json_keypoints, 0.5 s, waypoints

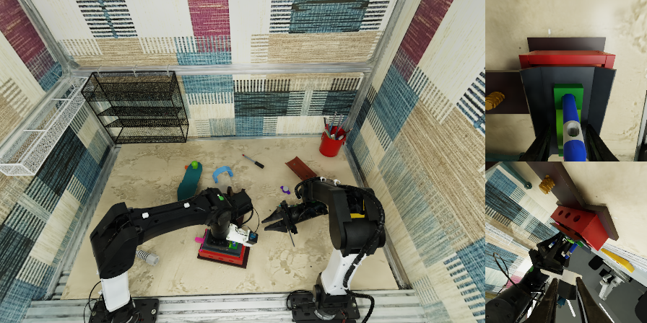R 225 -143 121, -17 93 -32, -71 -35 -62, 22. L 188 8 82, -2 3 -100, -97 23 2, 38. Camera -122 -65 881, 63 0 -77, -3 -100 -2
{"right": {"points": [245.4, -254.3, 160.1, 239.5, -135.4, 134.3, 209.9, -149.8, 108.4]}, "left": {"points": [190.1, 4.2, 202.0, 159.7, 14.7, 82.7, 216.4, 1.4, 81.4]}}

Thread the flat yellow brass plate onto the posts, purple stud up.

{"right": {"points": [212.9, -269.8, 184.4, 236.8, -154.6, 137.1, 195.4, -198.0, 81.4]}, "left": {"points": [189.2, 2.7, 238.3, 158.5, 13.3, 119.1, 215.6, -0.1, 117.7]}}
